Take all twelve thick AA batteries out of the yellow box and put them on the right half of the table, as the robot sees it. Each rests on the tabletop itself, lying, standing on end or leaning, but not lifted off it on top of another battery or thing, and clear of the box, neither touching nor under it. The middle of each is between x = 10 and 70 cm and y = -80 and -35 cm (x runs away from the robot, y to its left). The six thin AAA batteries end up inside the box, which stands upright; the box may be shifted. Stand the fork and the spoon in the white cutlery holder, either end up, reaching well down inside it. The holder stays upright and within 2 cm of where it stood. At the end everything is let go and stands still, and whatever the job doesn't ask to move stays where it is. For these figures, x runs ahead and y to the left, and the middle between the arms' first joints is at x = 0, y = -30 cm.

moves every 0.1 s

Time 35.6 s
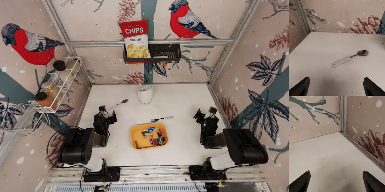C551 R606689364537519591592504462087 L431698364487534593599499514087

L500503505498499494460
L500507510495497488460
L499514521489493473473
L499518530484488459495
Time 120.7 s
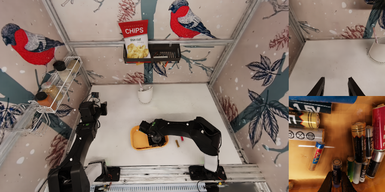C551 R520713319509599504598490519013 L430669363502543590600498499037

R501459500
R500436500
R498428501
R502429499
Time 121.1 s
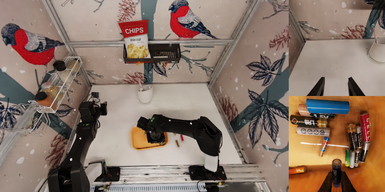C551 R518702320510599503598490519013 L430669363502543590600498499037

R507448496
R509465495
R508477495
R504479497
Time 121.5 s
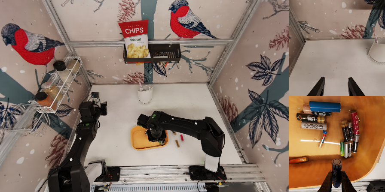C551 R520696319513599502597487519013 L430669363502543590600498499037

R501479499
R500480500502499503500
R499481500502499503500
R499486501502499503500
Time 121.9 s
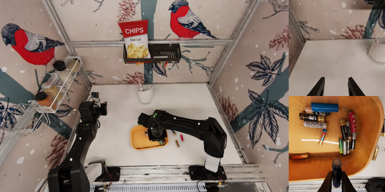C551 R520692319511599503598489518013 L430669363502543590600498499037

R499493500
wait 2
R499502501
R499502501
R499502501
R499502501
R499502501
R499502501
hold
R499502500
R503502509500495500500
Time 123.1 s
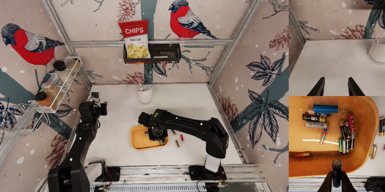C551 R521691319510599503598490519013 L430669363502543590600498499037

R507502518499490501500
R518501541498477502500
R527501560497465503500
R532502574497454505500
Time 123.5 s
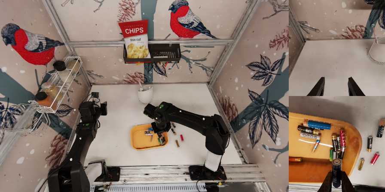C551 R527690333507600504593492536013 L430669363502543590600498499037

R532504577497447505500
R527519568497445505500
R521532560496447506500
R512550538496458505500
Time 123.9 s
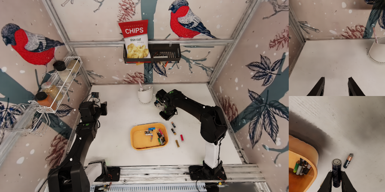C551 R539696358504600503570495572013 L430669363502543590600498499037

R502561524497469505500
R495554510499480506500
R491546503499487505500
R491531502500493506500
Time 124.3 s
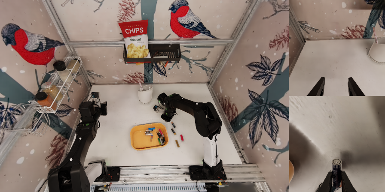C551 R541710362503600501555497584013 L430669363502543590600498499037

R491522502500497505500
R493515499499498504514
R494512496498499503513
R496511494497499503509
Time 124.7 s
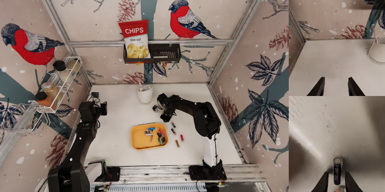C551 R539713365500600505552496585025 L430669363502543590600498499037

R498510493496500502500
R498510492496500502500
R498510491496500502500
R498501492496500502500
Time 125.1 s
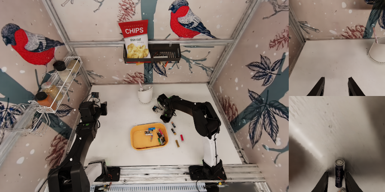C551 R539714364499600504552497585025 L430669363502543590600498499037

R499490495
R499466496
R499443497
R491424493500495503491
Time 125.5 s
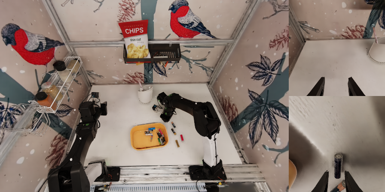C551 R538708364499600501552500585024 L430669363502543590600498499037

R486415485501491505491
R471431464501480510494
R456452447501471515500
R445473436501464518500
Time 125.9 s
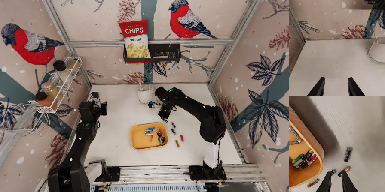C551 R528691356489599502534502594016 L430669363502543590600498499037

R440485436503461520500
R444499450506466520500
R448508462509471521500
R463521481508481517500
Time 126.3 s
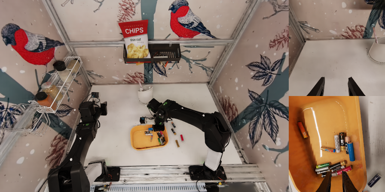C551 R515694338477597495503506600016 L430669363502543590600498499037

R473530495507489514500
R480523506507495511500
R484518508506497509500
R486508508505499507500
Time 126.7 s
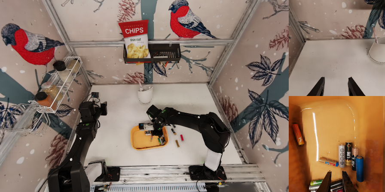C551 R510705336470595497494501600016 L430669363502543590600498499037

R489502506503499506500
R492498504502499504500
R494497502501499503500
R496497501
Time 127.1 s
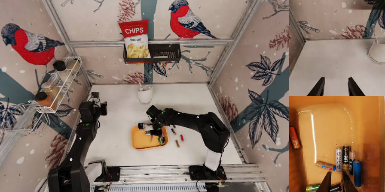C551 R509706337468595499493499600016 L430669363502543590600498499037

R496498500
R496498500
R497498500
R498498500
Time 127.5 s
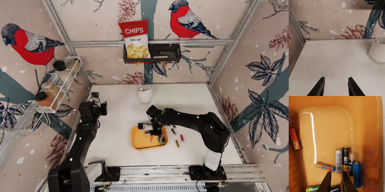C551 R508706337467594499493499600016 L430669363502543590600498499037

hold
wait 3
R496508500500501501500
R494518500501502500500
R492524499
